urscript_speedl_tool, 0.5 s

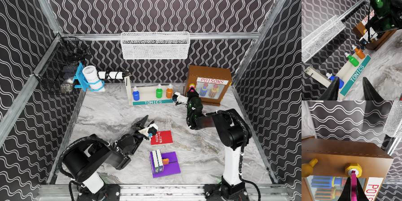R 251 723 660, 16 0 99, -9 -100 1, 6. L -13 709 433, 52 -6 85, 66 67 -35, 41. Camera 888, -1 78 62, 100 1 0

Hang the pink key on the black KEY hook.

speedl(in_tool([-0.003, -0.002, -0.006, -0.01, -0.01, 0.02]), a=5) # right
rq_move(255) # right
speedl(in_tool([0.000, 0.000, 0.000, 0.00, 0.00, 0.00]), a=5) # left
rq_move(145) # left
